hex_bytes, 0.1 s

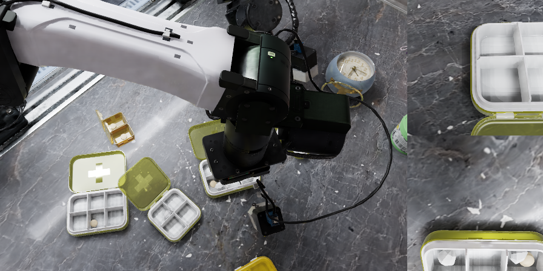R 55 510 200, 1 100 2, -96 1 -28, 11. L 155 554 363, 49 63 -60, -77 -1 -64, 24. Camera 569, 0 89 46, 100 0 0

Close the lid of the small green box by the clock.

7FD80B8447DC7F1801F29813804800800800800BC3
